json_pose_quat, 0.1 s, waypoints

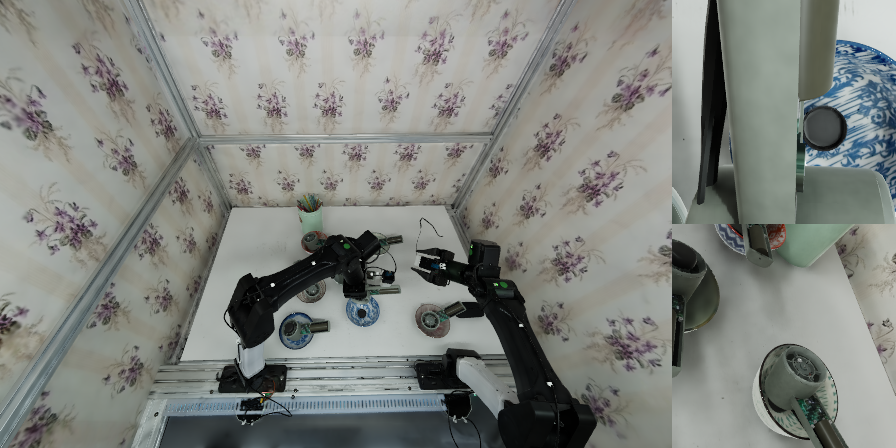R 272 -206 255, 60 66 -45, 75 -29 59, 49. L 223 -31 169, 2 -28 -96, -99 10 -5, 57. Camera -122 58 896, 65 -2 -76, -2 -100 1
{"right": {"position": [0.272, -0.206, 0.255], "rotation": [0.029, -0.608, -0.596, -0.524], "gripper": 0.049}, "left": {"position": [0.223, -0.031, 0.169], "rotation": [0.087, 0.660, -0.737, 0.112], "gripper": 0.057}}

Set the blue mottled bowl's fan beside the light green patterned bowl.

{"right": {"position": [0.220, -0.196, 0.256], "rotation": [-0.024, -0.479, -0.693, -0.539], "gripper": 0.050}, "left": {"position": [0.230, -0.020, 0.190], "rotation": [0.102, 0.618, -0.772, 0.109], "gripper": 0.016}}
